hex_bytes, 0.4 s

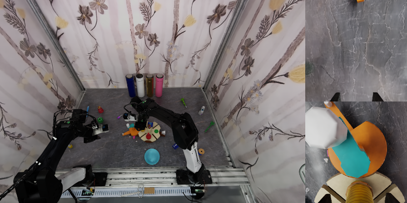R -85 769 431, -25 97 1, 12 2 99, 59. L -335 753 356, 26 93 27, 25 20 -95, 36. Camera 877, 0 77 64, 100 0 0

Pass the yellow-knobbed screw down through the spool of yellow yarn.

7867DD59D7CA84E7E56955797927AA7BE5D67B8A3D
